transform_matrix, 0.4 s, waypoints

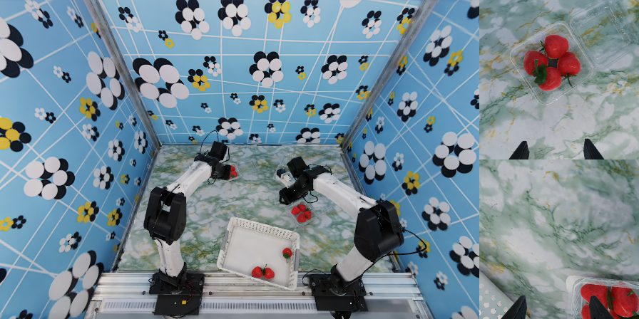R 315 -140 109, 12 23 -96, 49 -86 -14, 52. L 435 148 128, 43 -16 -89, -18 -98 9, 46. Camera -108 68 900, 64 0 -77, 1 -100 0
right matrix: 0.861 0.493 0.124 0.315 0.458 -0.858 0.232 -0.140 0.221 -0.143 -0.965 0.109; gripper: 0.052
left matrix: 0.885 -0.183 0.429 0.435 -0.125 -0.979 -0.160 0.148 0.449 0.088 -0.889 0.128; gripper: 0.046

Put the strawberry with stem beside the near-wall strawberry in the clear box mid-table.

right matrix: 0.321 0.943 -0.093 0.148 0.885 -0.263 0.385 -0.106 0.338 -0.206 -0.918 0.130; gripper: 0.053
left gripper: 0.045
